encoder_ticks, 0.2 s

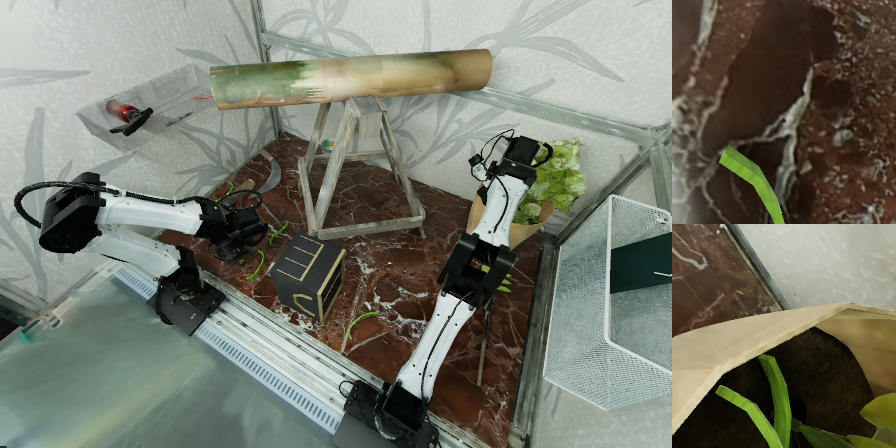R joints -2 144 148 -54 5 -61, 627 -337 178, 64 -10 -76, 62 -52 59, 5. L joints -32 64 25 -43 -22 -95, 166 265 26, 28 24 -93, 87 -47 14, 4. Camera -117 -236 782, 54 32 -78, 51 -86 0
2029,3685,3735,1439,2105,1357,5,1680,2781,2333,1555,1795,969,4

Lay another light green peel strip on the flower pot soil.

2025,3698,3754,1429,2101,1352,1,1680,2803,2321,1597,1788,962,1
